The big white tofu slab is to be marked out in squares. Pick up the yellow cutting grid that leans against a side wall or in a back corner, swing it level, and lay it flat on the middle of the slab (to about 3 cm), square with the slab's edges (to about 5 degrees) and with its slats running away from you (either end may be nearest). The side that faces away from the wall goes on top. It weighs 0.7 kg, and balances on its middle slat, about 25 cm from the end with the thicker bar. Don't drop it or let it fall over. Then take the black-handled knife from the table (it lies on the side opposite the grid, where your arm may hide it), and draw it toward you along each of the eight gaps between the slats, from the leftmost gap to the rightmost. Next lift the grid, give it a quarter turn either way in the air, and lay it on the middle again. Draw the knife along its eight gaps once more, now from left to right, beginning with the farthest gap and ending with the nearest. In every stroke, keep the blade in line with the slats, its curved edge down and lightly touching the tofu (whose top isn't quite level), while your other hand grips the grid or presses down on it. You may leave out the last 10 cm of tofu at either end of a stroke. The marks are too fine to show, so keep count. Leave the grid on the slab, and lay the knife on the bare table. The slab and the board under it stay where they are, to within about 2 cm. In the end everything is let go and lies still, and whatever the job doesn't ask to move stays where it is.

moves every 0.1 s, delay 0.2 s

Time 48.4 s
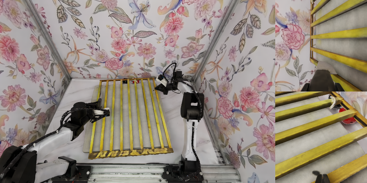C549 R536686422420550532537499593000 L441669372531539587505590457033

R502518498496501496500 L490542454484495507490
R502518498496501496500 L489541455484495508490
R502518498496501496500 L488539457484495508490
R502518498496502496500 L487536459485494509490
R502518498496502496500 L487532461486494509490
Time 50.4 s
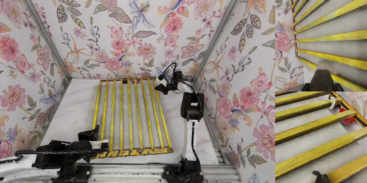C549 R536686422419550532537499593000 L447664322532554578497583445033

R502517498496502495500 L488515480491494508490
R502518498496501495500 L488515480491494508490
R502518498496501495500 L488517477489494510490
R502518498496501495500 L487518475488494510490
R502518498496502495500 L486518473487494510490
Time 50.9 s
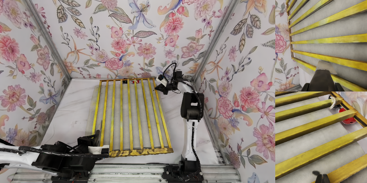C549 R536686422419550532537499593000 L449663315532558575496580440033

R502518498496502495500 L485518472487493510490
R502518498496501495500 L487517470487493511490
R502518498496501495500 L489516468486493511490
R502518498496501495500 L491516469487494511490
R502518498496502495500 L491515472488494509490
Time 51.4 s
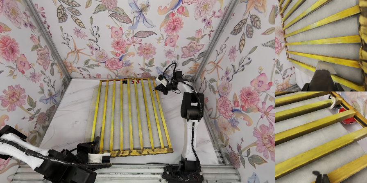C549 R536686422419550532537499593000 L451661304530564571491576435033

R502518498496502495500 L492510483494496507490
R502518498496501495500 L494504492499498505490
R502518497496501495500 L492489505496492499490
R502518498496501495500 L490475515494487494490
R502518498496502495500 L490479515495488495490
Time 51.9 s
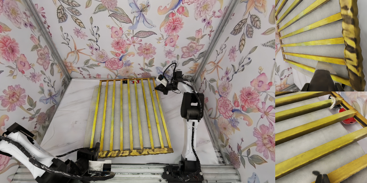C549 R536686422419550532537499593000 L453660299529567568489573432033

R502518498496502495500 L489488513501494500490
R502518498496501495500 L490500509505499507490
R502518497496501495500 L491503508507500509490
R502518498496501495500 L491503508507500509490
R502518498496502495500 L492502509508500509490
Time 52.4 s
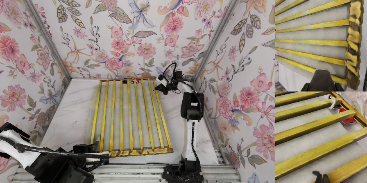C549 R536686422419550532537499593000 L452654300531572562506564423033

R502517498496502495500 L492502508507500508490
R502518498496501495500 L493501508507500507490
R502518498496501495500 L494500507505500505490
R502518498496501495500 L496500505504500503490
R502518498496502495500 L498499503
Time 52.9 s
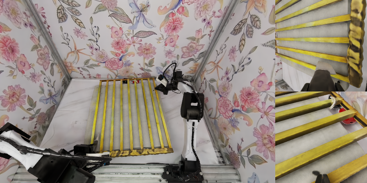C549 R536686422419550532537499593000 L451655301527571565502567426033

R502518498496502495500
R502518498496501495500
R502518497496501495500
R502518498496501495500
R502518498496501495500
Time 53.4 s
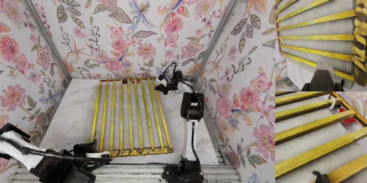C549 R536686422419550532537499593000 L451655302525570567500569428033

R502518498496502495500 L502497503503502500490
R502518498496502495500 L503493508506505500490
R502518498496501495500 L503488514510508502490
R502518497496501495500 L504484520512510502490
R502518498496501495500 L505484525513510502490
R502518498496502495500 L506485529513510501490
R502518498496502495500 L510489528510510498490
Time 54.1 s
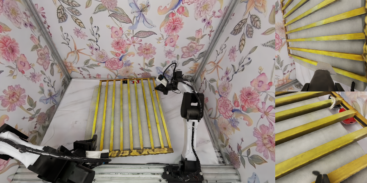C549 R536686422419550532537499593000 L450652307527564572494575434033

R502518498496501495500 L515491526508510496490
R502518497496501495500 L521491525507511493490
R502518498496501495500 L527490525506513491490
R502518498496502495500 L531489530507514489490
R502518498496502495500 L534484535509515487490
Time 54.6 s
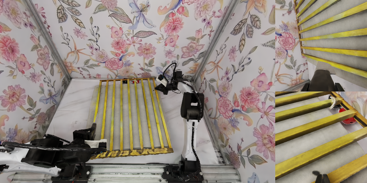C549 R536686422419550532537499593000 L447651320528556578492583444033

R502518498496501495500 L535481526509516486490
R502518497496501495500 L535477528511516485490
R502518498496501495500 L534473532512514484490
R502518498496501495500 L528473541513511484490
R502518498496502495500 L528472530512511485490
